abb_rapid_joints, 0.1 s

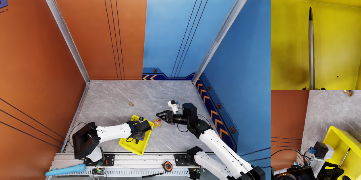R joints 21 52 38 -18 -42 48, 216 -98 217, 34 85 -39, 17 -47 -87, 62. L joints -64 89 52 -39 -8 -46, 155 38 44, 24 -15 -96, -32 -95 7, 17. Camera -120 64 882, 64 0 -76, 0 -100 0
T_ROB_R: MoveAbsJ [21.0,51.8,37.9,-18.3,-42.3,47.8], vmax, fine, tool0;
T_ROB_R: g_MoveTo 62.3;
T_ROB_L: MoveAbsJ [-64.0,88.9,52.4,-38.8,-7.9,-45.8], vmax, fine, tool0;
T_ROB_L: g_MoveTo 17.0;

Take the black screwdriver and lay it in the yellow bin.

T_ROB_R: MoveAbsJ [21.0,51.8,37.9,-18.0,-42.1,48.0], vmax, fine, tool0;
T_ROB_L: MoveAbsJ [-64.1,91.0,51.9,-40.9,-10.1,-47.5], vmax, fine, tool0;
T_ROB_L: g_MoveTo 0.0;
